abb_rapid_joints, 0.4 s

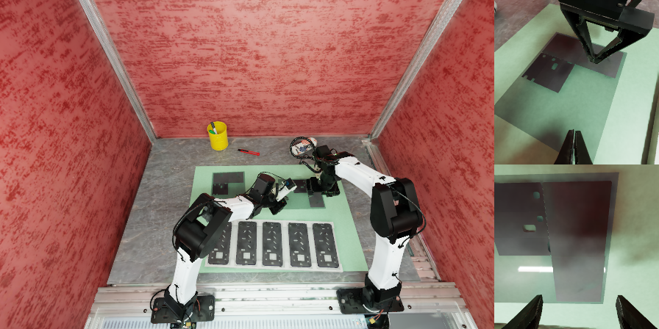R joints 13 116 86 -57 -1 15, 382 -216 49, 6 1 -100, -3 -100 -1, 67. L joints -39 119 68 12 20 18, 367 -76 48, 33 -73 -60, -92 -40 -2, 4. Camera -86 87 883, 61 -1 -79, -4 -100 -2
T_ROB_R: MoveAbsJ [13.4,115.6,86.2,-56.8,-0.7,15.2], vmax, fine, tool0;
T_ROB_R: g_MoveTo 67.0;
T_ROB_L: MoveAbsJ [-39.3,119.0,67.6,12.1,20.3,17.6], vmax, fine, tool0;
T_ROB_L: g_MoveTo 3.6;

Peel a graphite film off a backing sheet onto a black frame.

T_ROB_R: MoveAbsJ [13.0,115.7,85.3,-55.3,-1.1,14.4], vmax, fine, tool0;
T_ROB_R: g_MoveTo 66.5;
T_ROB_L: MoveAbsJ [-39.3,119.0,67.6,12.0,20.4,17.6], vmax, fine, tool0;
T_ROB_L: g_MoveTo 3.0;
